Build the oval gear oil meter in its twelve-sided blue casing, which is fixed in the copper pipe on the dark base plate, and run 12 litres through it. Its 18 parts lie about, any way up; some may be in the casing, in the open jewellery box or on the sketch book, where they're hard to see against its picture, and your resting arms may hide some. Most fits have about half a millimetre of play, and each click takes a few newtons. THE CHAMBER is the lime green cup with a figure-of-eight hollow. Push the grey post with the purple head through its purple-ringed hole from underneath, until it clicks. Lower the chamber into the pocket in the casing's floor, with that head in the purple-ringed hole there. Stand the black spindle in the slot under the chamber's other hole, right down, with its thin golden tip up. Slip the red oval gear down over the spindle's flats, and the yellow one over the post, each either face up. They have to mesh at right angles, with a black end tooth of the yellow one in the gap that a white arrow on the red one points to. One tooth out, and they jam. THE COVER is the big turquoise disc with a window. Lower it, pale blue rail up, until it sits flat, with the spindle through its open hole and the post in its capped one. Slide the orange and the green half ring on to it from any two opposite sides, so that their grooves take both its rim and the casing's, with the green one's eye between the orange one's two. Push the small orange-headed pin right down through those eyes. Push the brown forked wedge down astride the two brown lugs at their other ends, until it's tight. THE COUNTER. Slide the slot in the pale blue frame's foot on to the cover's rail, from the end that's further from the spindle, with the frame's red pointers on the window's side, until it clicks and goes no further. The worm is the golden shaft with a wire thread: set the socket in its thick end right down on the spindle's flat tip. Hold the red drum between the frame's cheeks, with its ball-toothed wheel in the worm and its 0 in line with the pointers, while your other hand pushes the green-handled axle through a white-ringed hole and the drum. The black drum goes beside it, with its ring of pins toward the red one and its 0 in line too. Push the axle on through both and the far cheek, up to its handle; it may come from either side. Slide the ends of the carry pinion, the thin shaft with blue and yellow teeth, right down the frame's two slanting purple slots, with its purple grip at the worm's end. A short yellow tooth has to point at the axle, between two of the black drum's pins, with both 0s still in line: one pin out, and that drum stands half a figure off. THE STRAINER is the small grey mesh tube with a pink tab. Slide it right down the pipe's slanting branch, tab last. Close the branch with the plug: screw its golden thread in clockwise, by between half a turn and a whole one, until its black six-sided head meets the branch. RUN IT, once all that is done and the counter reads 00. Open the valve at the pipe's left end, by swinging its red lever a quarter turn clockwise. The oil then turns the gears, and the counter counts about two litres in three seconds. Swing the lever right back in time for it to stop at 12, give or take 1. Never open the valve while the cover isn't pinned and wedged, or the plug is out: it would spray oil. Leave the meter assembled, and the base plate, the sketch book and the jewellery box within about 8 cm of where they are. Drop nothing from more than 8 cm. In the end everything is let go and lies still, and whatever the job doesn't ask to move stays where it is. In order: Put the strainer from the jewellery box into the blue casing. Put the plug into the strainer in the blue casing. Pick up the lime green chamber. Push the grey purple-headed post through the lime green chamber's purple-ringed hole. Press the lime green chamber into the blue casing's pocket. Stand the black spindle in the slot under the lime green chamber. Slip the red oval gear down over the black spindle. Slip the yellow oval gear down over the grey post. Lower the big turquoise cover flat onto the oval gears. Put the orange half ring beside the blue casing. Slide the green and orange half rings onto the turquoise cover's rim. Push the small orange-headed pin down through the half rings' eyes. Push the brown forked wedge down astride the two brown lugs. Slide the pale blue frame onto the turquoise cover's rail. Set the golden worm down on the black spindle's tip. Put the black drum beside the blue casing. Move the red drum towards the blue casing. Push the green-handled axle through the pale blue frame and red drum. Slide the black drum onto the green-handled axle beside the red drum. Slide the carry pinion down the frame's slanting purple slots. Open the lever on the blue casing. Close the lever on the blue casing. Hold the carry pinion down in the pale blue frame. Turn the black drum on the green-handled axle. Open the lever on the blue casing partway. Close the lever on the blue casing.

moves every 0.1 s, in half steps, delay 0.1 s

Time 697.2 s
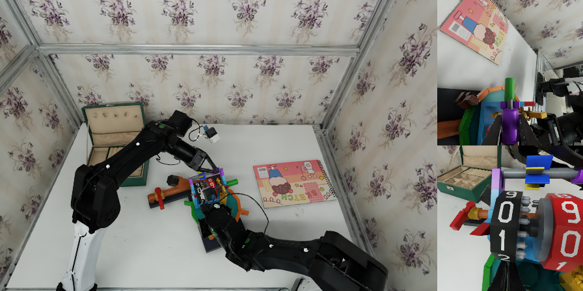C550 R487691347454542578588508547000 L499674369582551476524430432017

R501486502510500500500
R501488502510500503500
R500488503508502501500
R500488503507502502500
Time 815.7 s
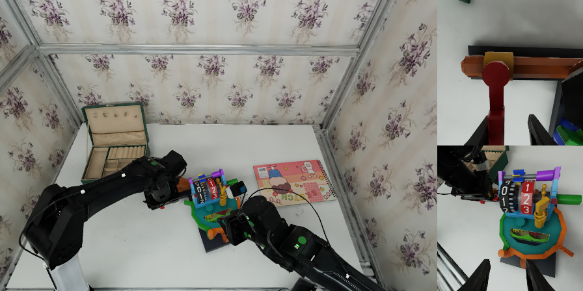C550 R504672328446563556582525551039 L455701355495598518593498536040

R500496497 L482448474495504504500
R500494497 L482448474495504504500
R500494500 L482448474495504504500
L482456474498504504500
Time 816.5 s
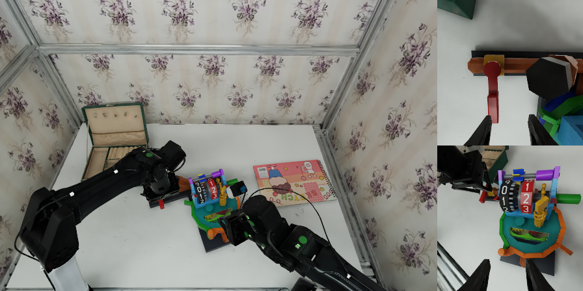C550 R505671328447563556583525550039 L456692357498598521593494535040

L471468459490506510500
L469474458489506511500
L469480458489504511500
L471484459490504510500
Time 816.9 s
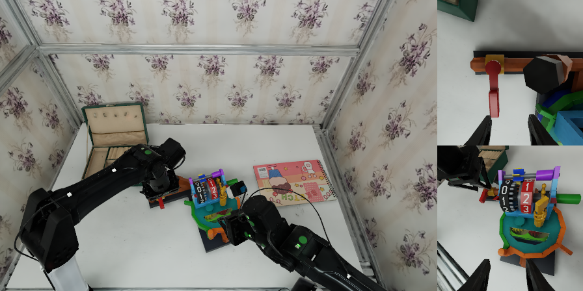C550 R505671328447563556583525551039 L456689357498598521594494535040

L471486459490504510500
L471488459490504510500
L471488459490504510500
L472492464490504510500
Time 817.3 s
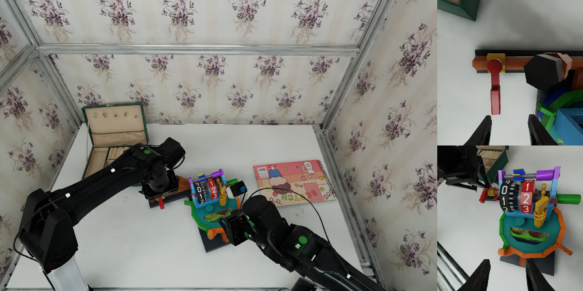C550 R505671328447563556583525551039 L456688356498598521594494534040

L475500471490502510500
L480510478490502510500
L486512485493500508500
L491510492497500505500
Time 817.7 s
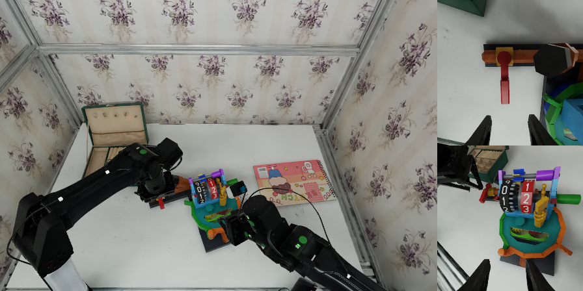C550 R505671328447563556583525551039 L454686352496598518594498533040

L496506498
L498502504
L499502506
L501500504
L501500504
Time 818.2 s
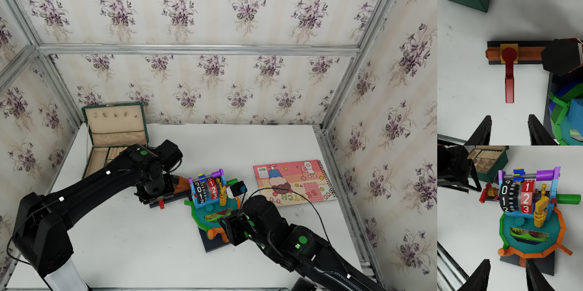C550 R505671328447563556583525551039 L453687351494598516594500533040

L501500504
hold
hold
hold
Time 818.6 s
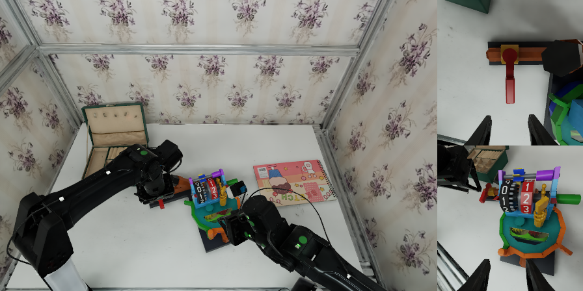C550 R505671328447563556583525551039 L453687351494598517594500533040

hold
hold
hold
hold
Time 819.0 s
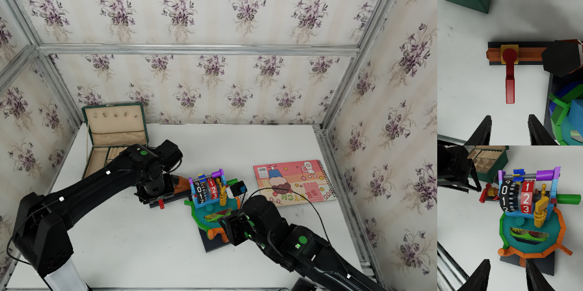C550 R505671328447563556583525551039 L453687351494598517594500533040

hold
hold
hold
hold
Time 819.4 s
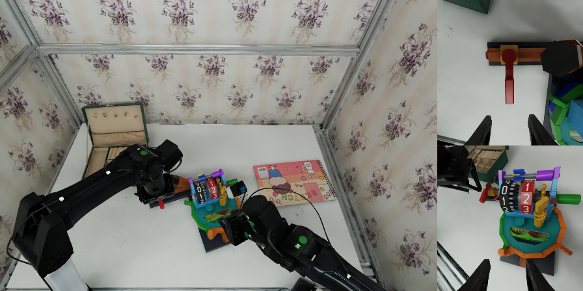C550 R505671328447563556583525551039 L453687352494598517594500533040

hold
hold
hold
hold
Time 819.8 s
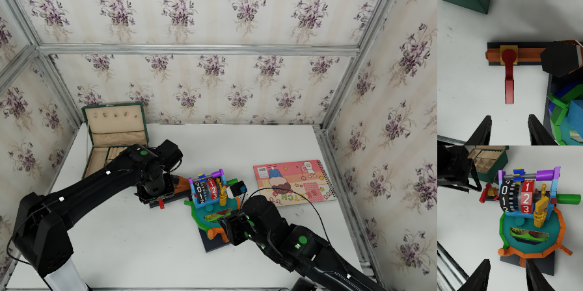C550 R505671328447563556583525551039 L453687352494598517594500533040

done
